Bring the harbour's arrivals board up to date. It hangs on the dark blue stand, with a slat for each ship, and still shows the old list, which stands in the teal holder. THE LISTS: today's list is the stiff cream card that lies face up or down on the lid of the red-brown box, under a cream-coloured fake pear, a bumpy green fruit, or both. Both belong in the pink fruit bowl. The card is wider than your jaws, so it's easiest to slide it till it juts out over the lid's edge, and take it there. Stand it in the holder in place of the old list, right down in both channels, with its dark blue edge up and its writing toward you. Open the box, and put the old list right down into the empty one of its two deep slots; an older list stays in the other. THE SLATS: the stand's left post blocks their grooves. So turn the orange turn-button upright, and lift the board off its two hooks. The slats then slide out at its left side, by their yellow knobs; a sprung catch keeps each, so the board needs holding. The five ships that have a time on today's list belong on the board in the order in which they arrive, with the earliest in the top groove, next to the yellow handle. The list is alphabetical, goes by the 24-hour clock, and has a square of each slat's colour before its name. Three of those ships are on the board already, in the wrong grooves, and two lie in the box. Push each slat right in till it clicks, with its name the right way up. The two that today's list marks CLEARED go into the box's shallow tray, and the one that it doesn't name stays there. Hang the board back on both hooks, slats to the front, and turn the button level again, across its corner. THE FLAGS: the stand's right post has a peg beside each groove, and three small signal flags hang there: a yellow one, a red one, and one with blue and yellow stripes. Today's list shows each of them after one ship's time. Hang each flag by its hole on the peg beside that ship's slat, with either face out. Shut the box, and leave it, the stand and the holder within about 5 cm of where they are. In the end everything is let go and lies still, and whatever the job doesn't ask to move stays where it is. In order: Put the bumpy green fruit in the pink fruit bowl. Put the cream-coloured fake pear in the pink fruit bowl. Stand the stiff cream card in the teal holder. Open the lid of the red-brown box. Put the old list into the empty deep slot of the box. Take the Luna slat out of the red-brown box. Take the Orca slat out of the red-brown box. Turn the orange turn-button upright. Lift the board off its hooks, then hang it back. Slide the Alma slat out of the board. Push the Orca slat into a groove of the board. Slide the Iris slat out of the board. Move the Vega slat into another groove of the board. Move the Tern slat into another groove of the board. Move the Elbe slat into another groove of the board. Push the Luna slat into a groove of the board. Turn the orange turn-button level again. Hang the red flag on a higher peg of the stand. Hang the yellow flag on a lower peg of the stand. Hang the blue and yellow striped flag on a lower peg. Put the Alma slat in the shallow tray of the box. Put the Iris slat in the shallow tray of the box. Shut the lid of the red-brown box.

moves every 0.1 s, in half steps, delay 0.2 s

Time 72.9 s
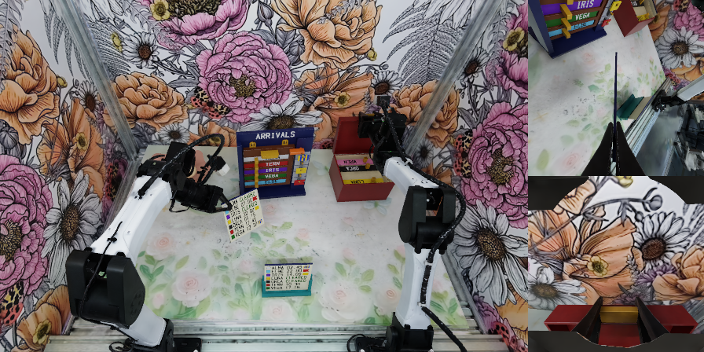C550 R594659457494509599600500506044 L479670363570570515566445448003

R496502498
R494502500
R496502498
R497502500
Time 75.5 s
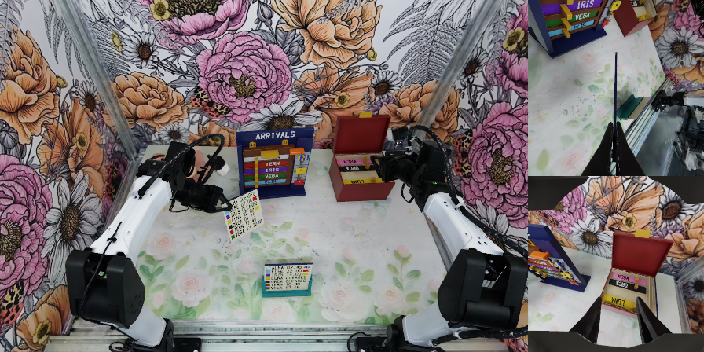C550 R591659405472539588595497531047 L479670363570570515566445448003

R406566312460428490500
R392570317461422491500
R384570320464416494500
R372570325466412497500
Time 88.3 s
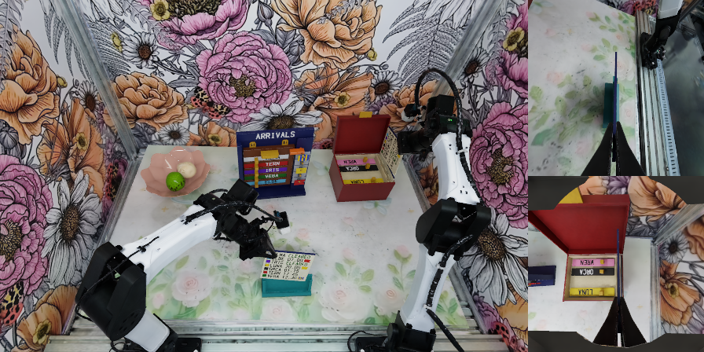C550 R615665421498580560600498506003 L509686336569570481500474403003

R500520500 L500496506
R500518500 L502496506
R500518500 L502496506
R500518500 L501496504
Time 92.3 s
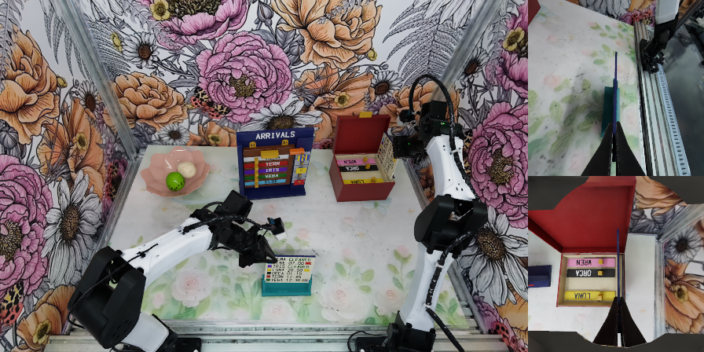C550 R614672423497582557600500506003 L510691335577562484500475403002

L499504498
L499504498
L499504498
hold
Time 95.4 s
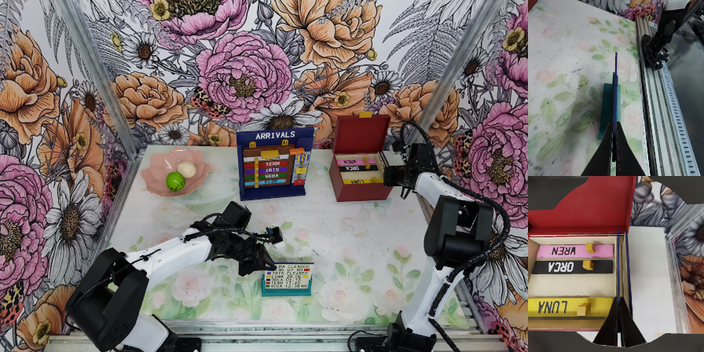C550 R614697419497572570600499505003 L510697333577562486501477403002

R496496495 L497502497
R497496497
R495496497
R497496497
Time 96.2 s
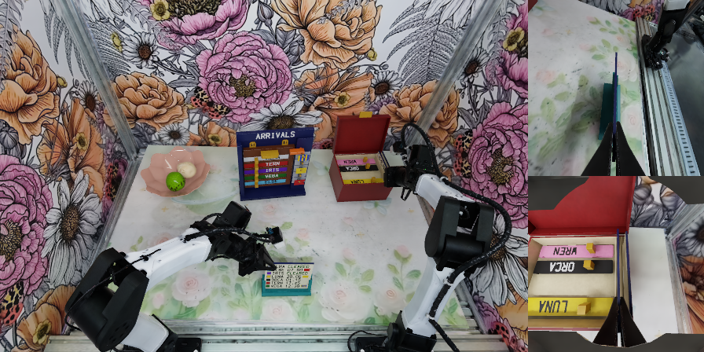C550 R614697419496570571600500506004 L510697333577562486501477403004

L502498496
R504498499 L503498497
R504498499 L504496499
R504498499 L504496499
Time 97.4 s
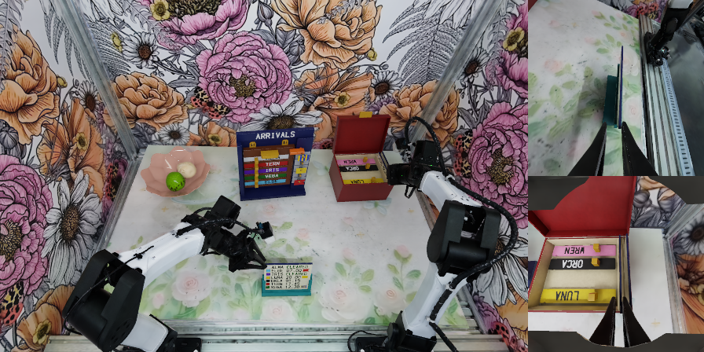C550 R613689416496572569600500506010 L502695336576563486504474404017

R440550488458502497510 L384450561501468510507
R463578487462506498500 L367480560496452517500
R493584482469510500500 L358508555493438522500
R507566489479510500500 L353510562495430528500
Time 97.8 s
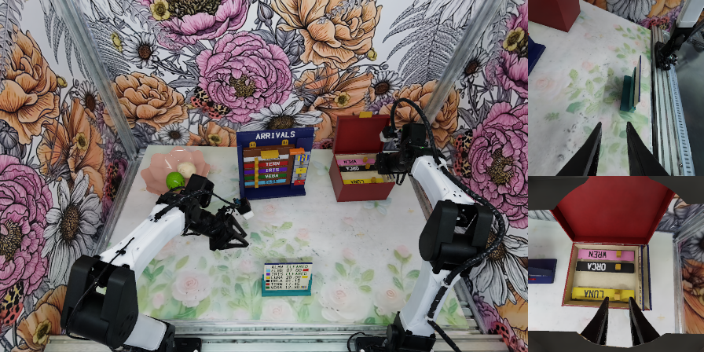C550 R601683417494579561599499511027 L487686348577564499518477404029

R512546498486508499500 L351512566496426529500
R510536502492506499500 L350516570495422531500
R511536504492506499500 L346518578496418529500
R510534505492506499500 L344514585500416531500
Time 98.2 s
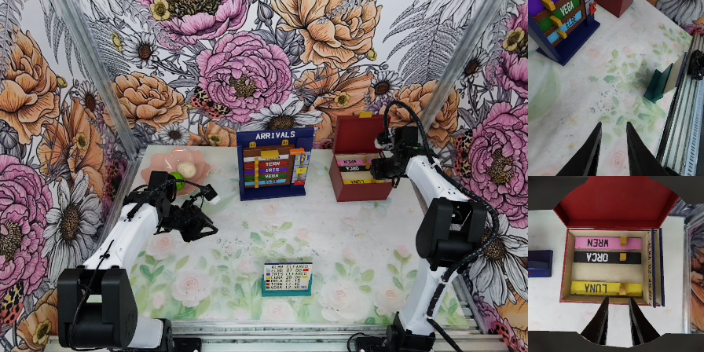C550 R600688414495584555600500509027 L467687357567571520549478415029

R508530506494504500500 L341510593500414531500
R505518506 L337508599502412533500
R504500505 L349502597505418530500
R501492504 L359496588506426529500
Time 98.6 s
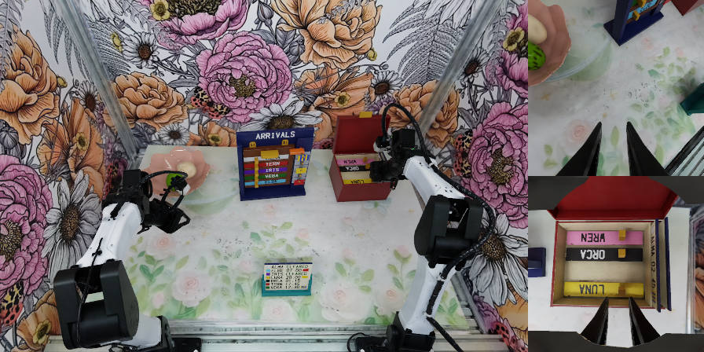C550 R601693414496586551600500508027 L441691368541581541584485447029

R501492504 L392490568508442522500
R501492504 L418486554508456519500
R501492504 L449482536509470513500
R500492503 L468480527509480511500
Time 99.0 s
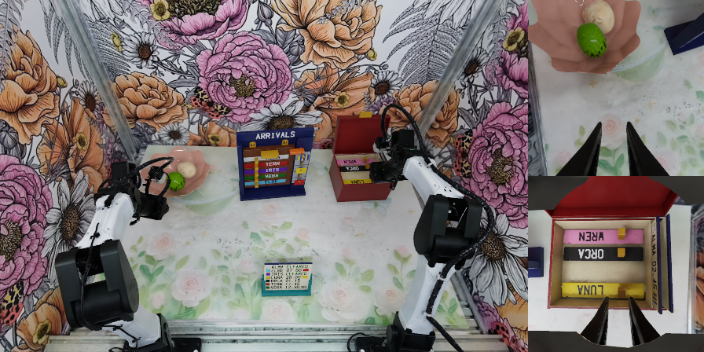C550 R601694414496586551600500507027 L423694378517585549597495476029

R500494503 L477480522509488508500
R500494503 L481480521508490506500
R500494500 L484482519508492506500
R500494500 L484482519508492506500
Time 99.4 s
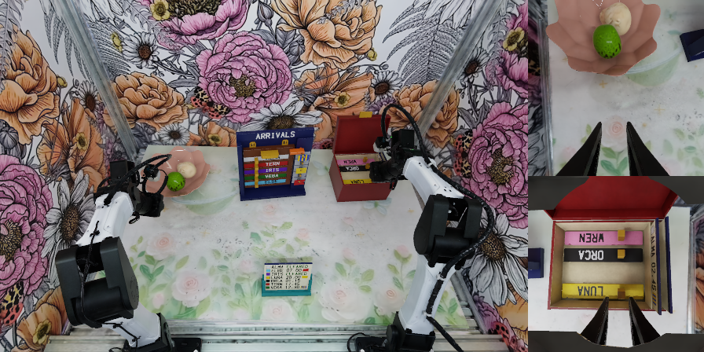C550 R601693415496586551600500507027 L420694380511586551599497483029

L487484516507494505500
L492488512505496503500
L497494505
hold
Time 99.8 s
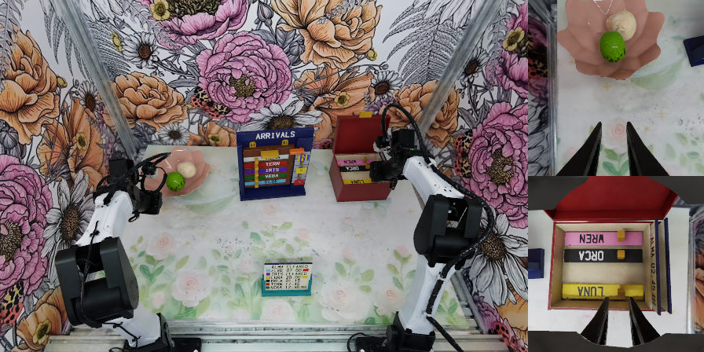C550 R601693415497586552600500507027 L418692382507584553599500486029

hold
hold
hold
hold
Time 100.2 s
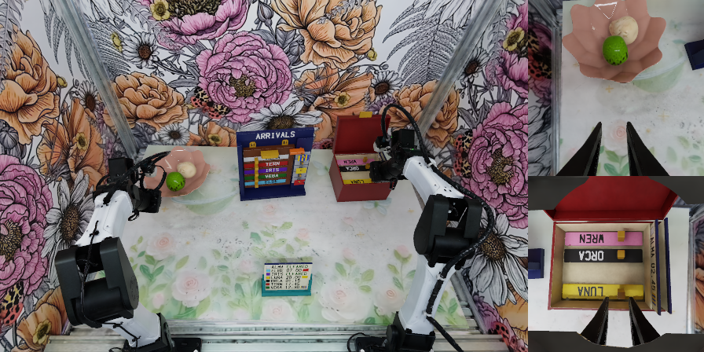C550 R601693415497586552600500507027 L418692383506584554599501487029

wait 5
R504510502
R508522504499502498500
R508532506
R508544509
R502550509
R499560508
R497562503493500501500
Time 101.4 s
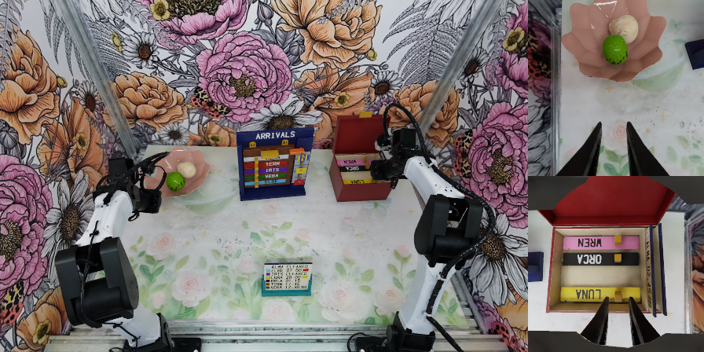C550 R602692416497584554600499506027 L418692382506584554599501487029

R496564498490500501500
R498562494488500502500
R498560494488500502500
R496560493487500500500
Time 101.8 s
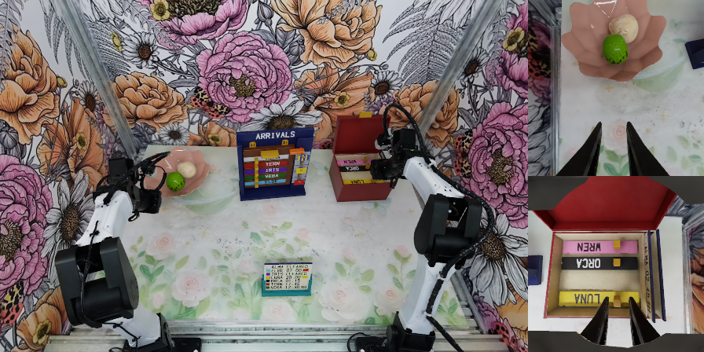C550 R603692418498583556600498506027 L418692382506584554599501487029

R496560493487500500500
R496554493488500502500
R499534493493500501500
R499510498
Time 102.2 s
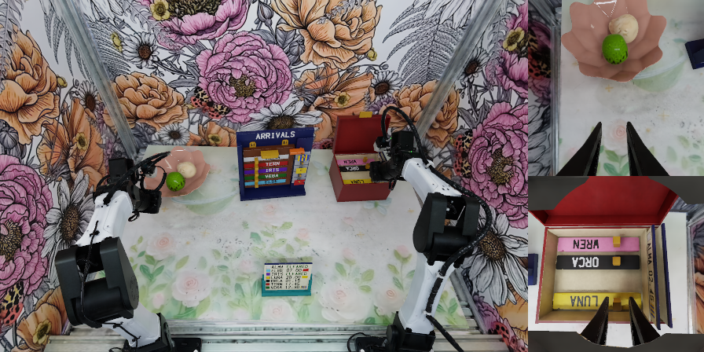C550 R603697418498584554600499506027 L418692382506584554599501487029

R498494501
R500494500
R500494500
R500494500
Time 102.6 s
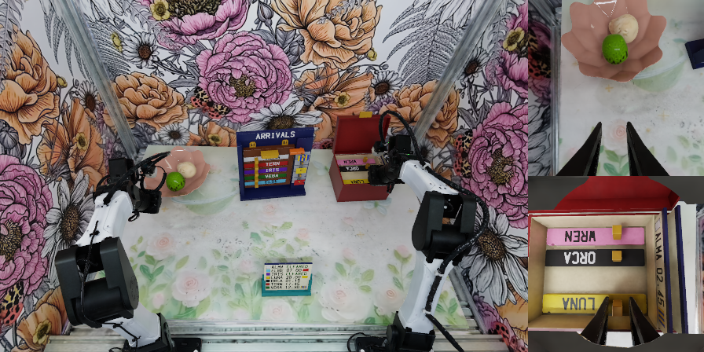C550 R602700417497586552600499506027 L418692382506584554599501487029

R500496500
R500494500
R500496500
R500496500
R500496500
R500496500
R500496500500500500473
R500496500500500500473
R500496500500500500489
R500496500500500500489
R500496500500500500490
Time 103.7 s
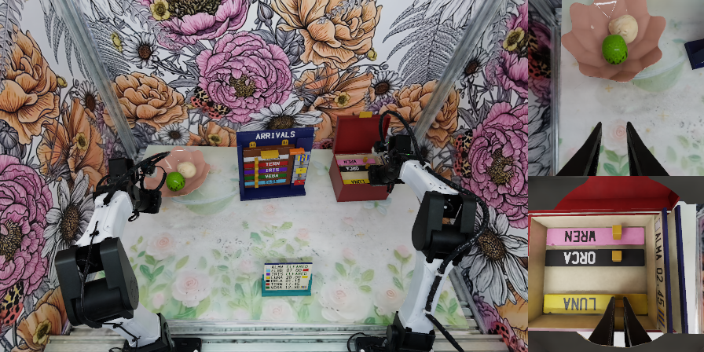C550 R602700417497586552600499506011 L418692382506584554599501487029

R497486500
R497474500
R500460500
R501448502
R504432499
R508422494
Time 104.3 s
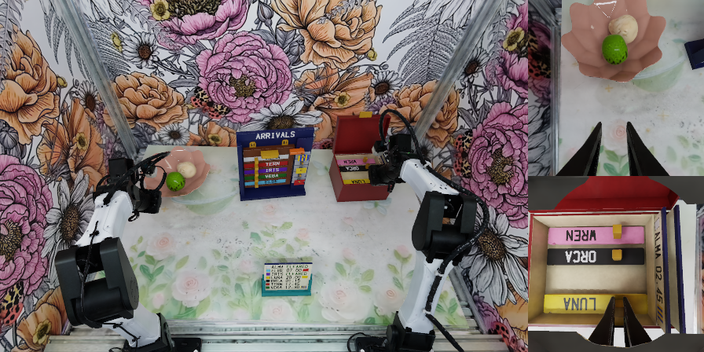C550 R602699417497586551600500506011 L418692382506584554599501487029

R497422466504498499490
R486420444506496500490
R458432404507488499490
R432450379507480499490
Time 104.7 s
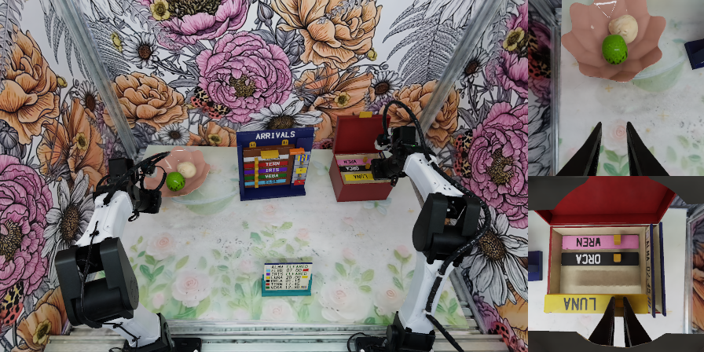C550 R602691415497586551600500506011 L418692382506584554599501487029

R391480388506468500490
R355492416507456502490
R334502447508448504490
R328512458507446505490
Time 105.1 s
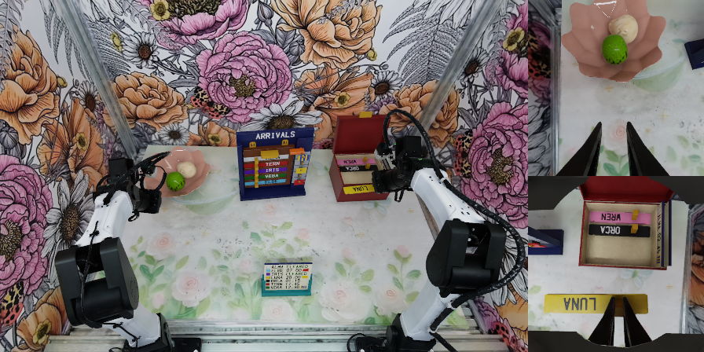C550 R593684396494585552599499514011 L418692382506584554599501487029

R329512459507446505490
R330508461507446505490
R330504458508446506490
R330504458508446506490
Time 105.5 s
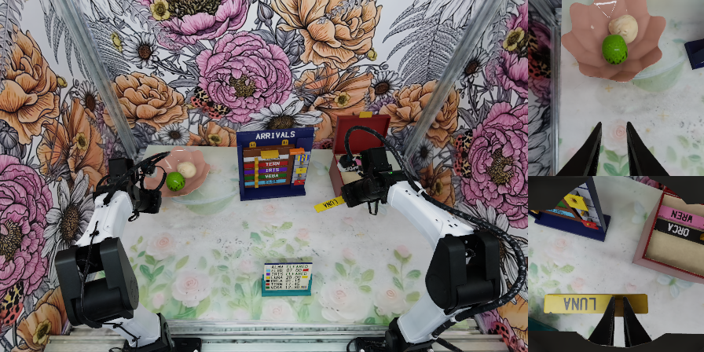C550 R566687387479585548591499542011 L418692382506584554599501487029

R331510455505446506490
R331518455504446505490
R329524456501446504490
R326520462501446504490
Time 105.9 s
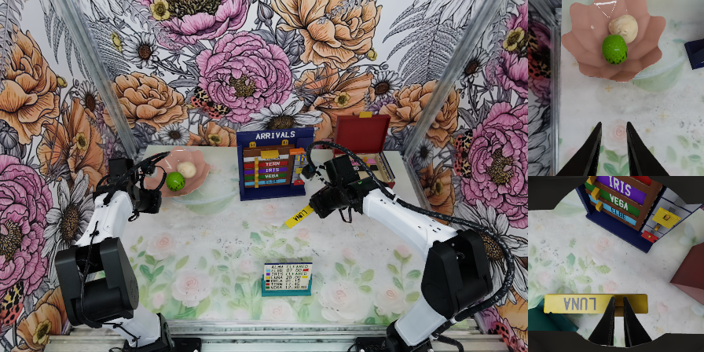C550 R539688379464584542575499566012 L418692382506584554599501487029

R321510463504446507490
R321506463505446509490
R322510457504446507490
R324514453502444506490
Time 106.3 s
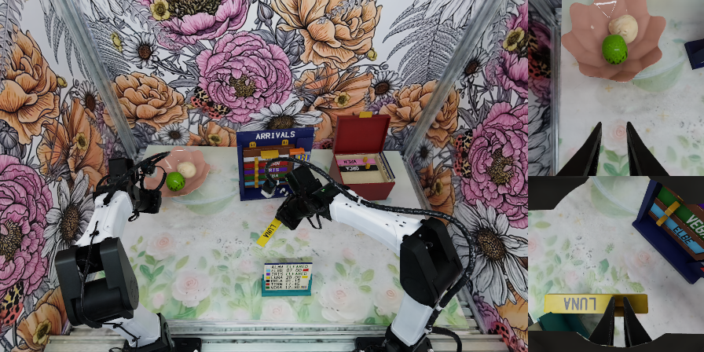C550 R513692372455584530554500584012 L418692382506584554599501487029

R330522439501436504490
R342532425500426500490
R371546400499412496490
R394556385499400493490
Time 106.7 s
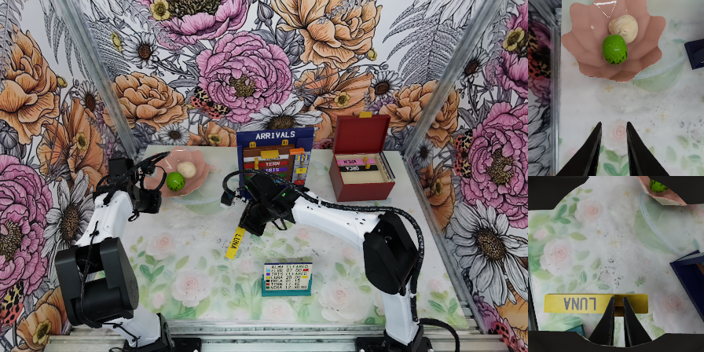C550 R489694367446582520532499595012 L418692382506584554599501487029

R426566369498392488490
R444568363498388488490
R460568366497392487490
R472566369495396488490
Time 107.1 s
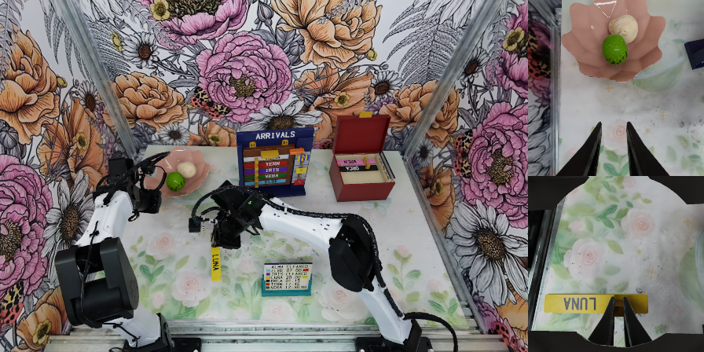C550 R467700352445583494482495598012 L418692382506584554599501487029

R487554393492416488490
R504546412492436488490
R520532441490460488490
R523522459488476489490
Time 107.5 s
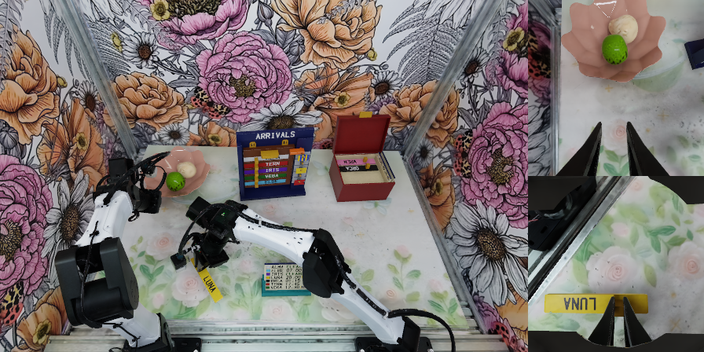C550 R458707338455586474440493580012 L418692382506584554599501487029

R519518473488486492490
R512518477489492493490
R513522478489494493490
R510522481488496495490
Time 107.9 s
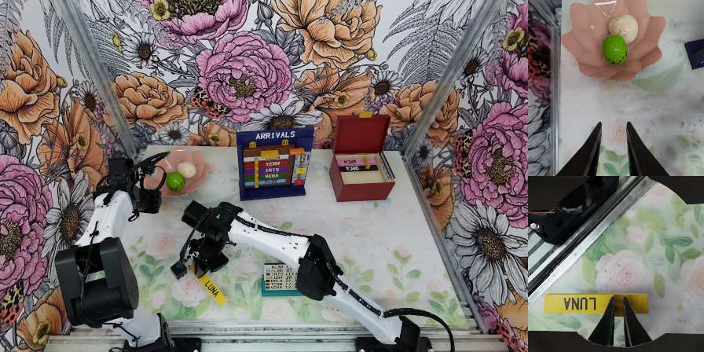C550 R459708335460586469431494572012 L418692382506584554599501487029

R509522482489496493490
R507518486492498496490
R504514492
hold
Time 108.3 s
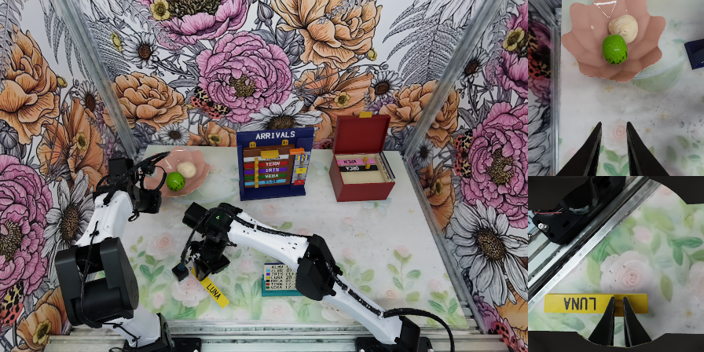C550 R460709333462586466430497571012 L418692382506584554599501487029

R494484502
R490478503502500506490
R494480502
R494480502
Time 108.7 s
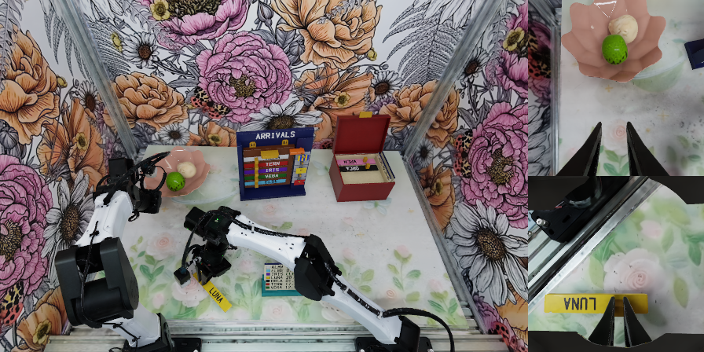C550 R461713332465586463430502571012 L418692382506584554599501487029

R500496500
hold
hold
R500508500
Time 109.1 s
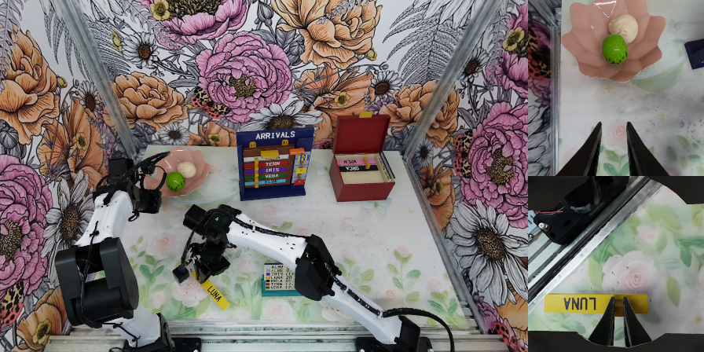C550 R460711332463585463429500571012 L418692382506584554599501487029

R500518500
R500532500
R500540500
R497528503
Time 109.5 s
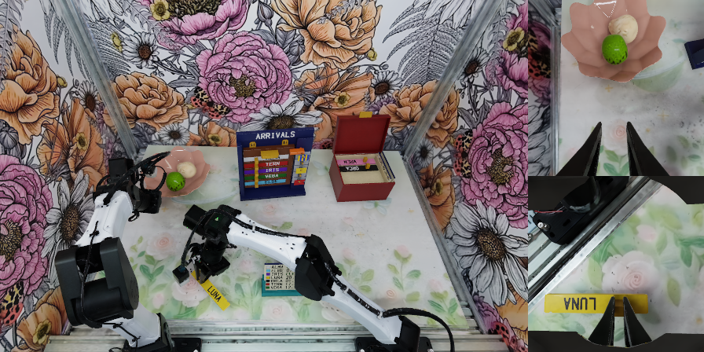C550 R460713332464586463429501571012 L418692382506584554599501487029

R493514504504500505490
R491506505505500506490
R493504504504500505490
R495504504
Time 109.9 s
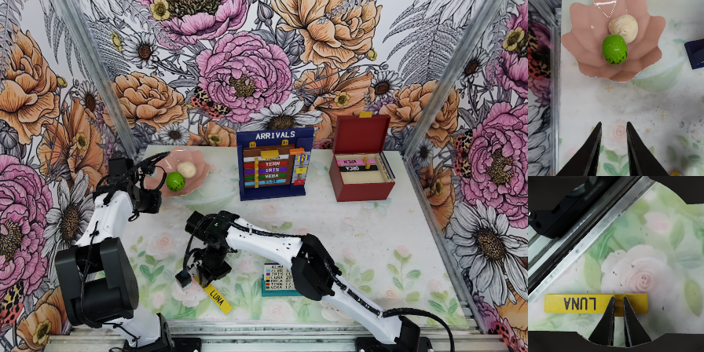C550 R461719332465586462429502571012 L418692382506584554599501487029

R497504503
hold
hold
hold
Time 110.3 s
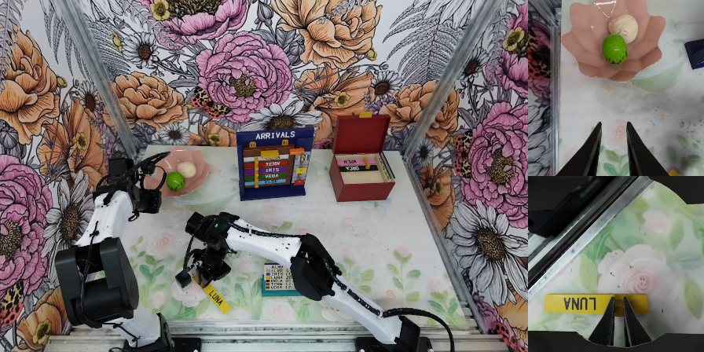C550 R460720332464586463429501571011 L418692382506584554599501487029

hold
hold
hold
hold
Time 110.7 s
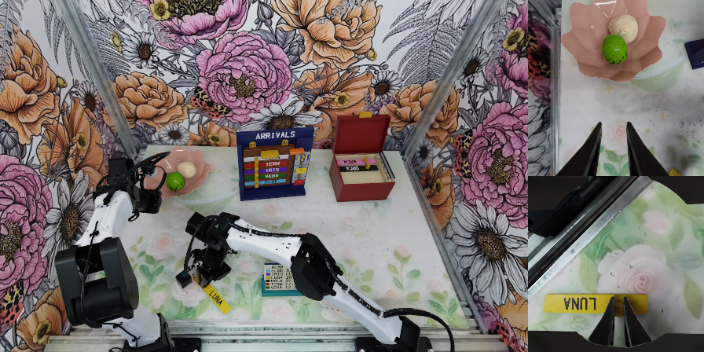C550 R460720332464586463429500571012 L418692382506584554599500487029

hold
R502502499502500499519
R502502499502500499519
R500500500502500499516
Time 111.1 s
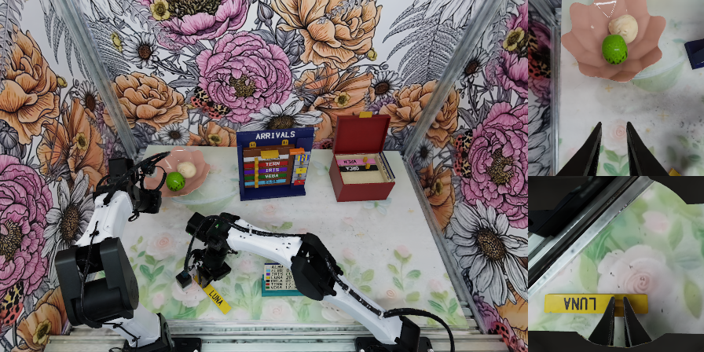C550 R460720332463585463429500571013 L418692382506584554599500487029

hold
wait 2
R505484503
R508472506
R508452512500504500500
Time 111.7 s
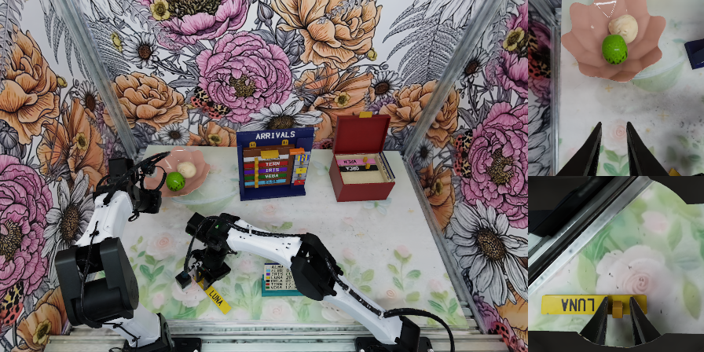C550 R460720332463586464429499571029 L418692382506584554599500487029

R507438518500506503500
R515434540500526506500
R522428563498544507500
R531422595499572511500
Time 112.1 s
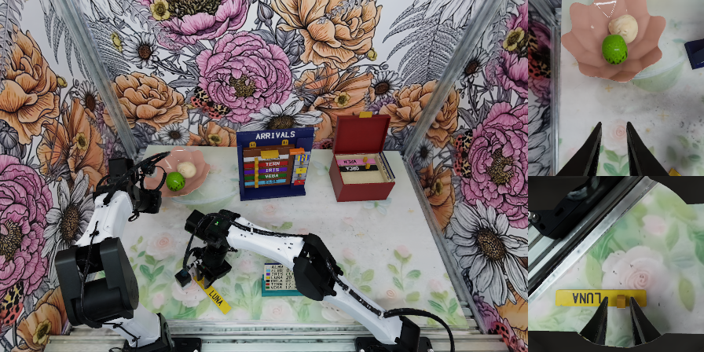C550 R461716332465586464430501571029 L418692382506584554599500487029

R524418627501594517500
R527426637503606519500
R524428642504610520500
R547434639504608520500
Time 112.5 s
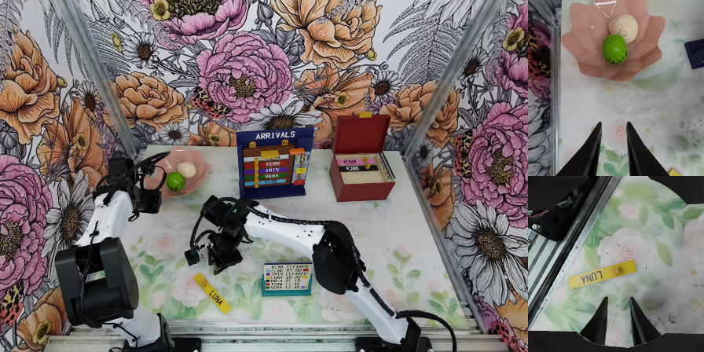C550 R469708339459587472450504587029 L418692382506584554599500487029

R571436636503606519500
R605444624504596515500
R623446614507584515500
R635454598508572512500
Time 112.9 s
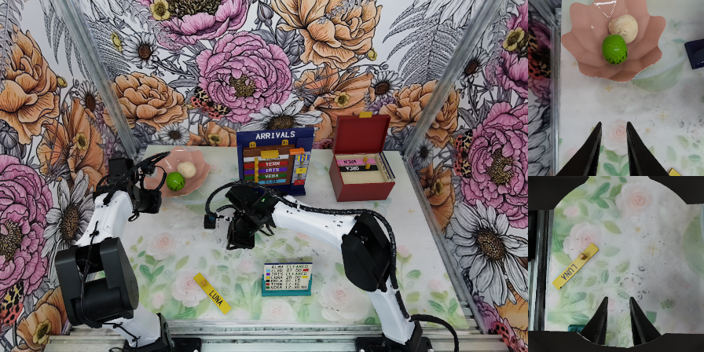C550 R482700356449586501505502600029 L418692382506584554599500487029

R640458588509564511500
R642462584508558509500
R645466581509556508500
R648466579509554508500
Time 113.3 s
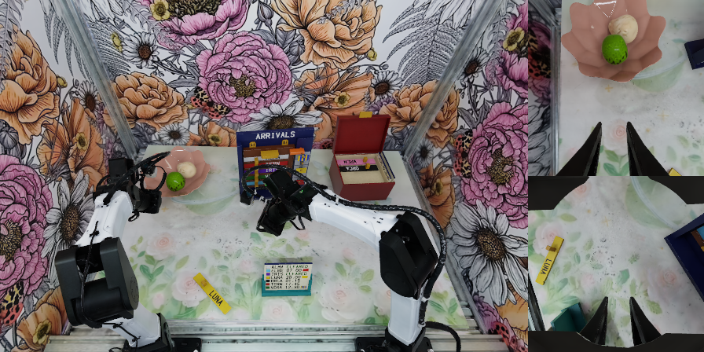C550 R506694368453586520541502591029 L418692382506584554599500487029

R650468575508552506500
R652468573510552505500
R652470571508550504500
R657476564504550502500
